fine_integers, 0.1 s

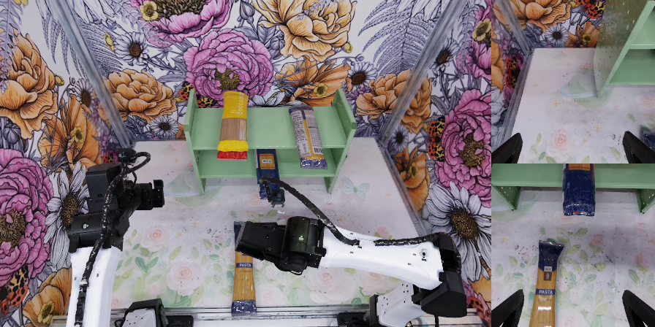R 191 -20 235, 68 2 -74, 2 -100 -1, 94. L 288 325 306, 82 1 -57, 0 -100 -1, 94. Camera -138 57 894, 64 -1 -77, -2 -100 0
19146,-2029,23463,-29072,-184,-11353,9372,28810,32467,30590,-27818,14,-14452,9392

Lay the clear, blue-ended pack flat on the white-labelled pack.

15940,1088,16902,-29140,535,-11950,9296,28814,32471,30606,-27816,13,-14456,9390
